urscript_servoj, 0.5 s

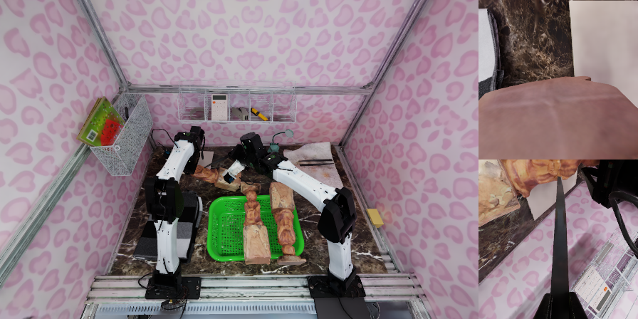R joints 41 116 108 -24 0 -116, 447 83 250, 64 56 -53, 8 64 76, 15. L joints -8 125 121 -75 -20 -89, 467 292 142, 21 31 -93, 97 -15 17, 53. Camera -119 52 889, 65 0 -76, -1 -100 -1
servoj([0.7085, 2.0170, 1.8796, -0.4210, -0.0065, -2.0229]) # right
rq_move(214) # right
servoj([-0.1389, 2.1801, 2.1035, -1.3095, -0.3435, -1.5590]) # left
rq_move(108) # left

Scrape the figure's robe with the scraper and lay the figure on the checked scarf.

servoj([0.6906, 1.9124, 1.8160, -0.5048, 0.0078, -2.0315]) # right
rq_move(255) # right
servoj([-0.1463, 2.1711, 2.0893, -1.2983, -0.3455, -1.5599]) # left
rq_move(217) # left
